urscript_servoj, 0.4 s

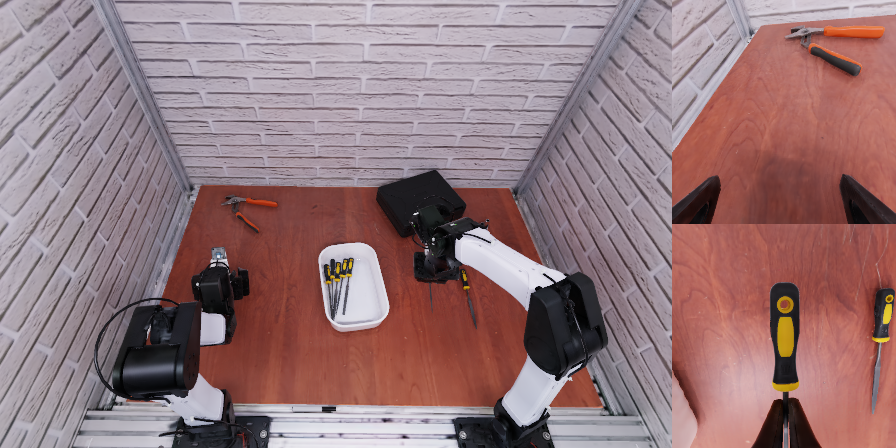R joints 23 101 79 -57 9 27, 343 -183 96, 20 -7 -98, -9 -99 6, 3. L joints 6 91 21 41 -13 6, 371 373 55, 83 30 -47, 24 -95 -19, 85. Camera -118 66 886, 63 0 -78, 0 -100 1
servoj([0.4080, 1.7707, 1.3733, -1.0035, 0.1513, 0.4789]) # right
rq_move(246) # right
servoj([0.1041, 1.5856, 0.3711, 0.7184, -0.2295, 0.1031]) # left
rq_move(0) # left

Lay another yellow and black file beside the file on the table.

servoj([0.2398, 1.6586, 1.2079, -0.8811, 0.0705, 0.2548]) # right
rq_move(255) # right
